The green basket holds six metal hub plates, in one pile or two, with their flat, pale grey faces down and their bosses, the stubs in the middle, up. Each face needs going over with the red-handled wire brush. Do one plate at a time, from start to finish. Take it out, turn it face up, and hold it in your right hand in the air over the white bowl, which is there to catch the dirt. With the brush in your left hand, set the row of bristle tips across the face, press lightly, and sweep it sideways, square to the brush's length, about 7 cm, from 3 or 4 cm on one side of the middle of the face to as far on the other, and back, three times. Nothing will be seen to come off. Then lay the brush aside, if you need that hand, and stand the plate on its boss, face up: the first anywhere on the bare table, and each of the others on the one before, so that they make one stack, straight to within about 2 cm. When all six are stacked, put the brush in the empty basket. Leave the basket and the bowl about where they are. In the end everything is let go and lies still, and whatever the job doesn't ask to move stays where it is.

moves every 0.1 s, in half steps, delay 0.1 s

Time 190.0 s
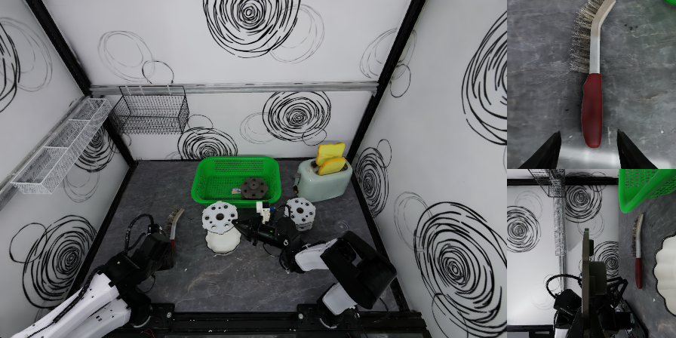C547 R481674346407500538500600499006 L417709332492581558599500515056

L519536543508510494500
L516526538510510493500
L515518534510508493500
L515512531511508494500
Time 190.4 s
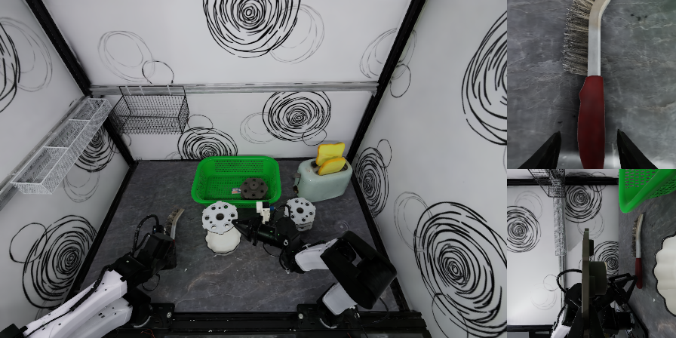C547 R481674346407500538500600499006 L417717336493581558599500513056

L510516524507506496500
L509514517506506497500
L507508515504504496500
L506504511503504497500
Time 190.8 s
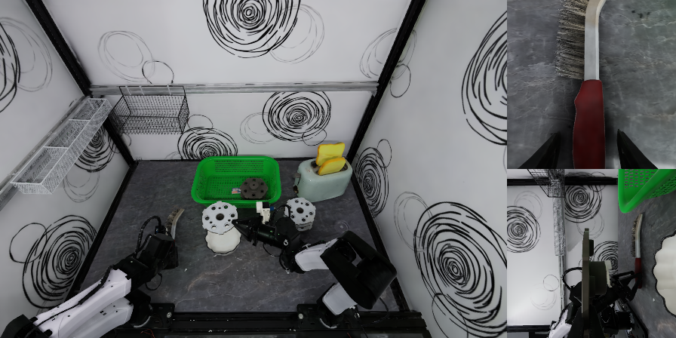C547 R481675346407501538500600498006 L417720337493581558599500512056

L504506507500502497500
L501510501499502499500
L500512500497502500500
L501506501
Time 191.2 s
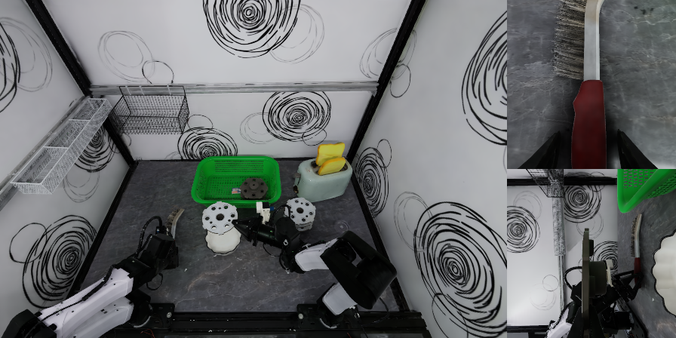C547 R481675346407501538500600498006 L417722337493582557599500512056

L503500506
L503500503
hold
hold
